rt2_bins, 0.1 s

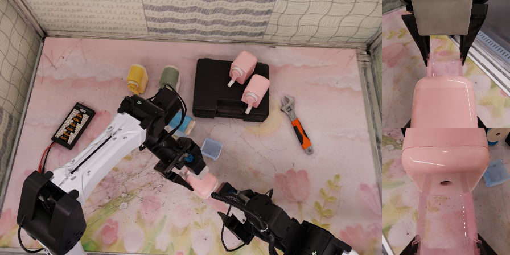R 166 -67 147, 39 54 -75, 81 -58 0, 54. L 225 16 180, -47 -67 -57, -81 58 -1, 54. Camera 77 22 911, 35 1 -94, 5 -100 0

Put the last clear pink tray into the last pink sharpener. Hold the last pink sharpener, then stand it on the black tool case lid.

0 128 128 128 128 128 128 219 128 128 128 128 128 128 220
